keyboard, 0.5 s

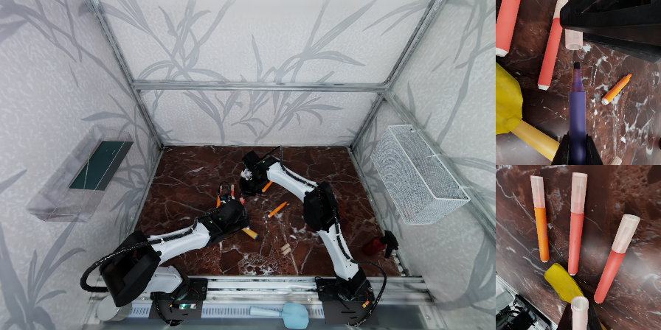R -22 810 470, -50 86 -10, 86 51 10, 14. L -6 810 363, 44 73 52, 80 -59 15, 14. Camera 884, 1 78 63, 100 -1 0

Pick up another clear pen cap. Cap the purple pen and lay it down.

R> d2 s5 x14 L> x14
